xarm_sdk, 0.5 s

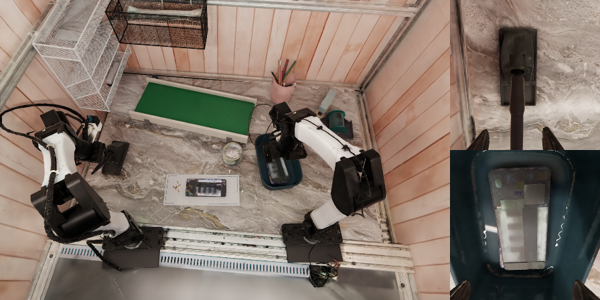R 248 -216 98, -1 -1 -100, 11 -99 0, 93. L 264 429 133, 28 -4 -96, -15 -99 -1, 48. Camera -151 0 942, 46 -2 -89, -3 -100 0
right.set_servo_cartesian([247.9, -216.2, 97.8, 179.7, 0.8, 6.4])
right.set_gripper_position(842)
left.set_servo_cartesian([263.8, 428.9, 132.8, -179.6, -16.5, -8.7])
left.set_gripper_position(434)

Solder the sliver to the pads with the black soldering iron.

right.set_servo_cartesian([247.8, -216.4, 97.8, 179.7, 0.8, 6.3])
right.set_gripper_position(846)
left.set_servo_cartesian([276.0, 428.6, 126.5, -180.5, -19.3, -8.9])
left.set_gripper_position(435)
